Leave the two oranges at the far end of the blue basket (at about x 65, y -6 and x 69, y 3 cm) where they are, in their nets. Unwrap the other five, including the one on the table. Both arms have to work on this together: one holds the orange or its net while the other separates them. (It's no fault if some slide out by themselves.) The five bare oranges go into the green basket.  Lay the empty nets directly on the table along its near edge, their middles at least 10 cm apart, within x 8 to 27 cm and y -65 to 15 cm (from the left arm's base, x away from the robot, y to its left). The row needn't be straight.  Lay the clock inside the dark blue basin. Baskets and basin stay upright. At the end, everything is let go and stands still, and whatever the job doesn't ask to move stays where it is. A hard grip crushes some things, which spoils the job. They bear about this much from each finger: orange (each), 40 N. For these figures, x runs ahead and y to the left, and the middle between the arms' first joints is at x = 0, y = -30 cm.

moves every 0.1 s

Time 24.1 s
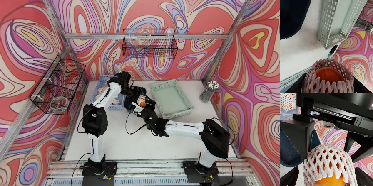C551 R508668371481522596545415529091 L508670376575566496562432540069

R497499501
R497499501
R498499501
R499499501
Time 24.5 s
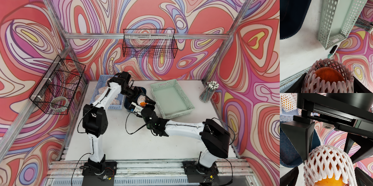C551 R507668371480523595545415529091 L508670376575566496562432540069

hold
hold
hold
hold
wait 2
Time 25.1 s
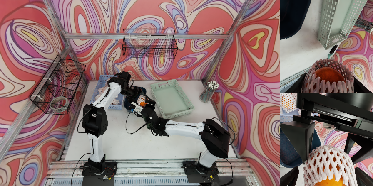C551 R507668372480523595545416530091 L508670376575566496562432540069

R499499500501500501495
R500499500501500501495
R500499500501500501491
R500500500500500501491
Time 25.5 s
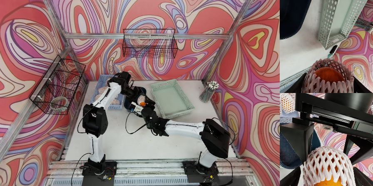C551 R507668372479522595545416529082 L508670376575566496562432540069

R500501500500500500491
R501501500500500500491
R501501500500500500491
R501501500500500500491
